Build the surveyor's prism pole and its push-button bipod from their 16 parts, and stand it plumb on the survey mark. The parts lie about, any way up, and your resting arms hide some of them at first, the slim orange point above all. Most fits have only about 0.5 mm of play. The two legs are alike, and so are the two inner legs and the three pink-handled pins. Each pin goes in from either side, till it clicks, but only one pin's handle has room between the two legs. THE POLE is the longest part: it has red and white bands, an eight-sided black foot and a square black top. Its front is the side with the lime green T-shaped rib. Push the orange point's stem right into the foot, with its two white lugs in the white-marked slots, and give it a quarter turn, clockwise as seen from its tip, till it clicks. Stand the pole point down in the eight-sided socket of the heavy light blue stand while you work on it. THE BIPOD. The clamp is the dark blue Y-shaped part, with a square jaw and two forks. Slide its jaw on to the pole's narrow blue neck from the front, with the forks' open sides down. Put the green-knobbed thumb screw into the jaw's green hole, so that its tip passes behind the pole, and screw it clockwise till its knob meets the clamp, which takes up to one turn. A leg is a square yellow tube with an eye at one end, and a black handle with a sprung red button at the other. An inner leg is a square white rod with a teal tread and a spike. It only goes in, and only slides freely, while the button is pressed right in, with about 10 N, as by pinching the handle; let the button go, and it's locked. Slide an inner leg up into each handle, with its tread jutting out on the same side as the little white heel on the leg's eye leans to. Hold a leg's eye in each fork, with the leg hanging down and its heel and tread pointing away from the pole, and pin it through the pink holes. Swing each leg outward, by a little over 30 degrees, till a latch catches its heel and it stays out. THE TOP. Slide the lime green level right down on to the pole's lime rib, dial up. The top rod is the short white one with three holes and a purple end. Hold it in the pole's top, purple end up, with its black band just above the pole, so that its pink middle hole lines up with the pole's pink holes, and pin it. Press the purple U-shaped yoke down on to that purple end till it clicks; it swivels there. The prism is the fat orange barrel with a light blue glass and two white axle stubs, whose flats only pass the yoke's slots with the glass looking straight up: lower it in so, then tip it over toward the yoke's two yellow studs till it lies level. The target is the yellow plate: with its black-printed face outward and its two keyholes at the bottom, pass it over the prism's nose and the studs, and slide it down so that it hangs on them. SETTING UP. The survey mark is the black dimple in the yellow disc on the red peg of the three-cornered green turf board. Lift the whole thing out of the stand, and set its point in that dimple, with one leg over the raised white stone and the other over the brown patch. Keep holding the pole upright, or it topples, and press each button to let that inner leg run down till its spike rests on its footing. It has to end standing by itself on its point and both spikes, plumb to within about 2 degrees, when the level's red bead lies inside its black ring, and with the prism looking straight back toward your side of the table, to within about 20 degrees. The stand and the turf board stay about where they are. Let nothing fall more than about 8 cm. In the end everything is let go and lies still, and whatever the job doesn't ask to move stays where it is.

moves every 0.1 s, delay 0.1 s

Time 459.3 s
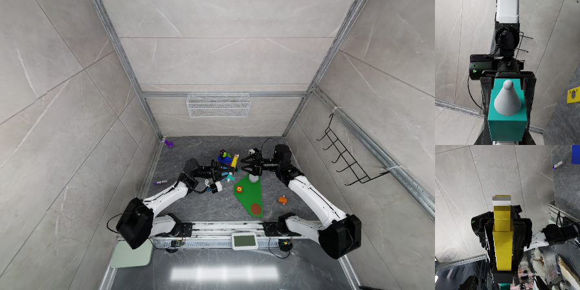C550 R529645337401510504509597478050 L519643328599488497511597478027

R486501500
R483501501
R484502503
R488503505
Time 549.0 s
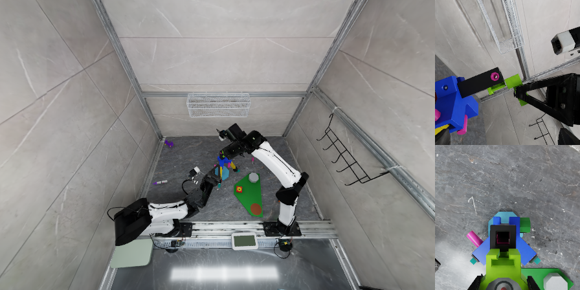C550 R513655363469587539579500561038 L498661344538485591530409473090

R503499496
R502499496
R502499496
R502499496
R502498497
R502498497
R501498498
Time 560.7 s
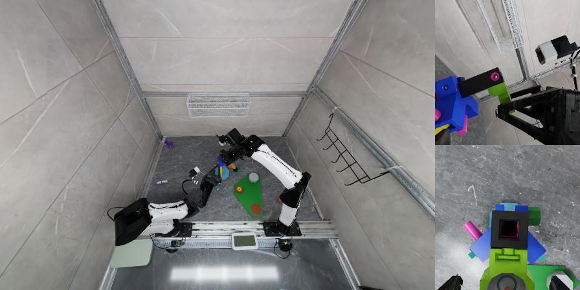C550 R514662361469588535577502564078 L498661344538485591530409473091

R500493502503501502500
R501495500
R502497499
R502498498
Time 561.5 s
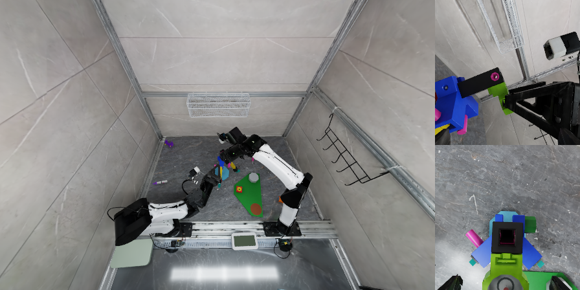C550 R513660362467586538577502563078 L498661344538485591530409473091

R501504499
R501504499
R500503499
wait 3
R501499499 L496502500499499501500
R502497498 L491504501497497503500
R503492496 L480511503493494507460
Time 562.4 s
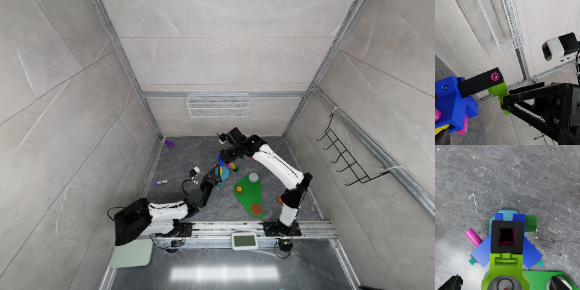C550 R513660362467587538577502563078 L498661344538485591530409473091

R505488494 L470518505490491510460
R508480491 L463526506485489513460
R511473490 L462536506482488516481
R522475491501504500500 L461543506478487517490
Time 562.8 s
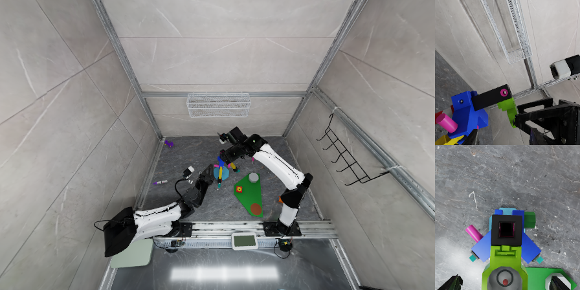C550 R515657360467587538577502563078 L487661345529494596537409483033

R534480492501508499500 L460545506477486517500
R545491497500513498460 L463540505478487515500
R550501502500516497460 L465535503479488513500
R548510505499516496473 L468531502481489511500
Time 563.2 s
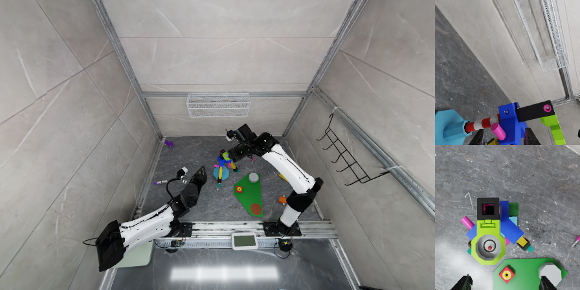C550 R524651359470585542582501557050 L477670347518512598548412503033

R543517510500516497494 L468529501482489509500
R539519515501516498500 L467527500482489508500
R534517517503515499500 L470524499483490506500
R526519522505514501500 L472521499483491505500
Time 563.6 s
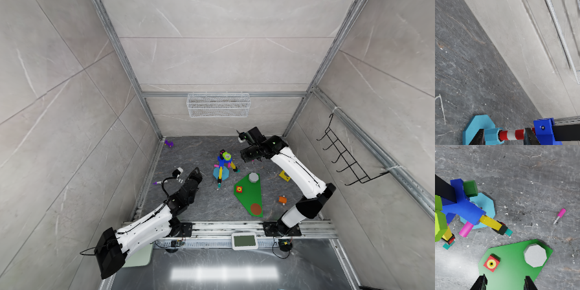C550 R541658360482588545591498541034 L465677349502531595553419525033

R521524525507513502500 L473521498483491504500
R518527528507512502500 L473522498483491504500
R516528531508512503500 L473522497484491503500
R513527534509512503500 L474523497483491503500
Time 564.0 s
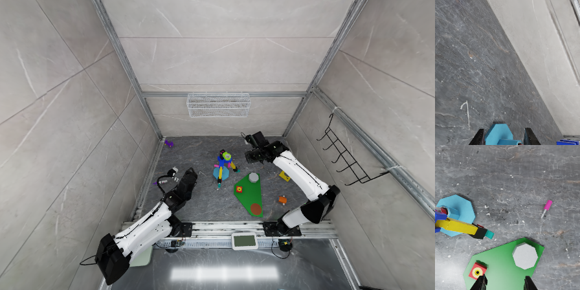C550 R548667364488587548595496530034 L458680350493541591551423539033

R513527534510512503500 L474522497483491503500
R507515527509508503500 L483515497487494502500
R508515527509508503500 L483515496488494501500
R510518529509509503500 L481516496487493501500
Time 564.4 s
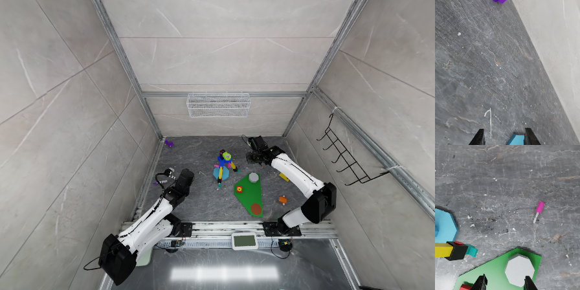C550 R553677371492584553598496520034 L450687350483554582549432555033

R515528531509511503500 L475516498486490500500
R511520525507509502500 L482511497489493500500
R510521527507509502500 L483513496488493500500
R510524530508509502500 L481514495487492500500
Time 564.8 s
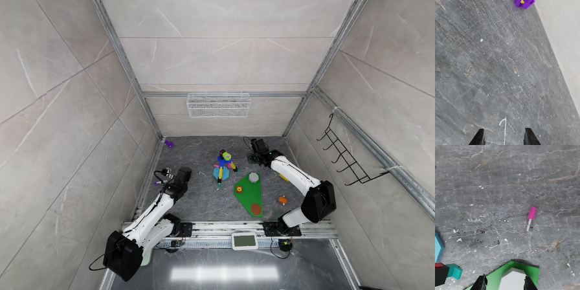C550 R557684376495581559599498511034 L444690351477562575544438565033

R515536532507511501500 L476515497486490499500
R512531525504509500500 L483512496489493499500
R511528526505509501500 L484512494488493499500
R512526528507510502500 L483513495487492499500
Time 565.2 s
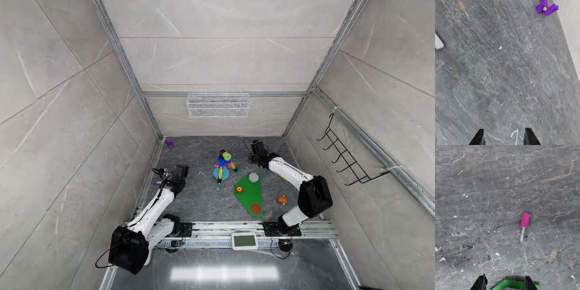C550 R561694382500579561600498502034 L438693351471570566537445575033

R516534531508512501500 L477515496485490499500
R513530524505509500500 L483513494488492499500
R513529524506509501500 L483513493488492498500
R514527527507510501500 L481514493487491498500
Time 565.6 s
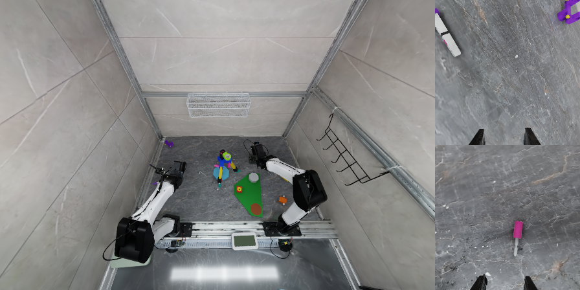C550 R565702387505577564600498494034 L432696352466576556530452583033

R516530528507511501500 L477515494486489498500
R516532524506510500500 L473518493483487497500
R513527520505508501500 L471520492481485495500
R509515515505506501500 L468522492479483494500
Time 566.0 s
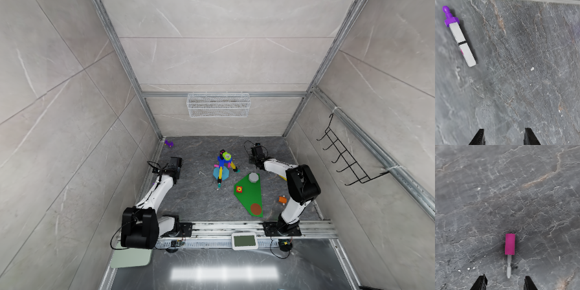C550 R570712393510574566599500485034 L423701354462583541516463591033

R505508512504504500500 L468523490479483493500
R503505508503503500500 L471523488479484493500
R502507506 L475520487480485493500
R502509504 L482516486483488494500
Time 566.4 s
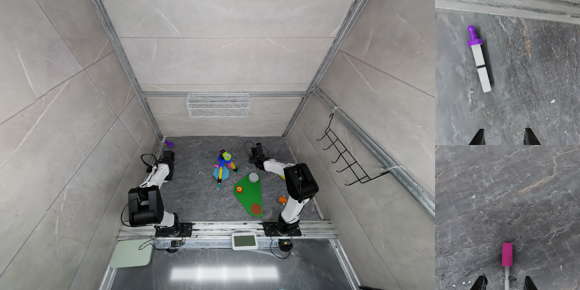C550 R570712395511572569598502482034 L411707355462590520497477597033

R503509503 L487514484484490494500
R502508502 L490512483486491494500
R502505501 L491511483486491495500
R501502501 L493510483487492495500
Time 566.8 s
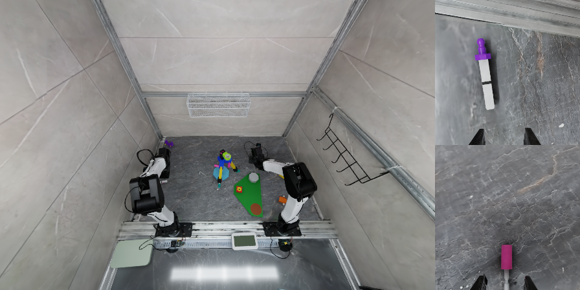C550 R571714396512572569598501481034 L406709356465593510487485598033

L495509483488493496500
L498508483489495496500
L499508483489495497500
L498508483489495496500
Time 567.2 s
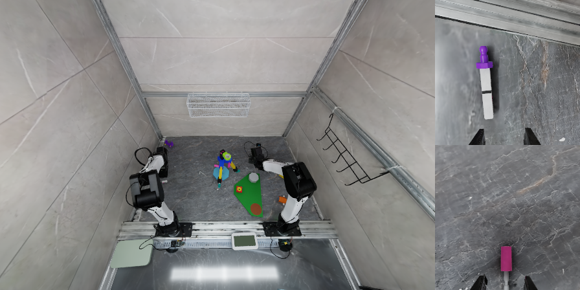C550 R571714396513571569598501481034 L404711356467594505483489598033

L496508483488494496500
L498507483489495497500
L502505483490497497500
L504504482491498498500
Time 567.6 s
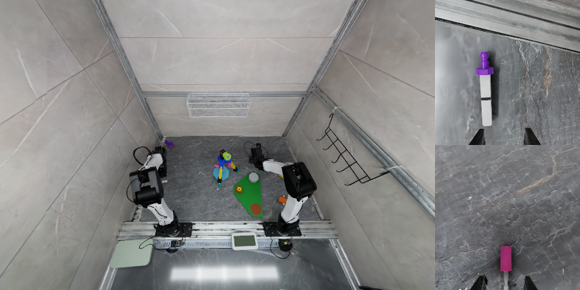C550 R571714396513571569598501481034 L402712357468595501479492597033

L504504483492498498500
L504503483492498498500
L504503483492498498500
L504503485493499498500
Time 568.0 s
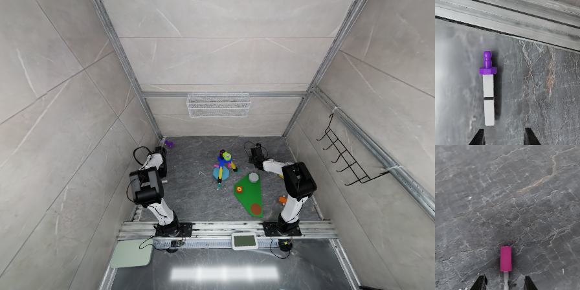C550 R571714396513571569598501481034 L402712356469595500478493597033

L503503488494499499500
L501502492496499499500
L500501495
L500500498
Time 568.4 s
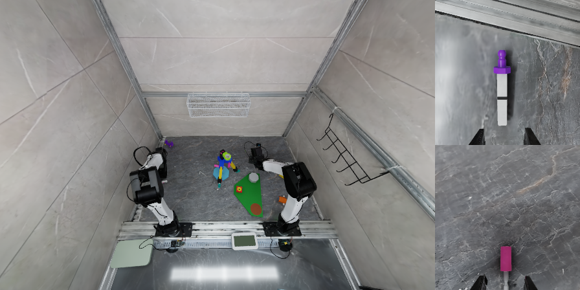C550 R571714396513571569598501481034 L403713352470595494477499597033

hold
hold
hold
R501507503 L498507501
R502513507 L498515500
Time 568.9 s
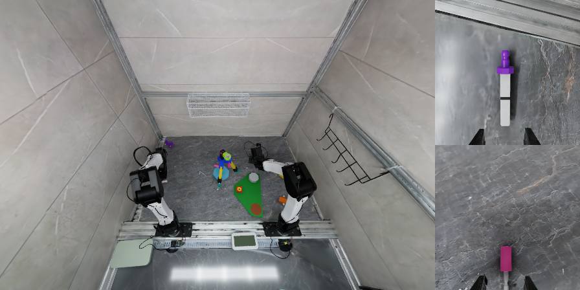C550 R571714396513571569598501481034 L403713352471595493477500597033

R503519510 L496523500
R502517513 L496528498
R499512515503498500500 L495526498
R496504514504498501500 L496519500
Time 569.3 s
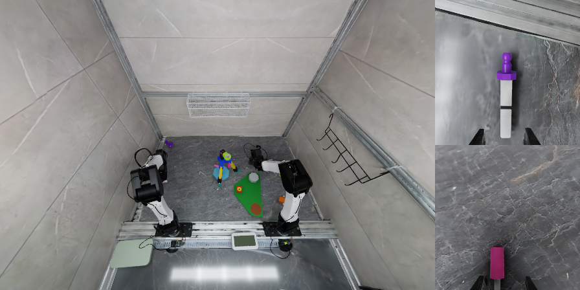C550 R574723397515574566598499479034 L402719351471595492475501597033

R495500514504497501500 L497516502
R495497515504497501500 L498515502
R495497515504497501500 L498516500
R495497515504498501500 L498515499
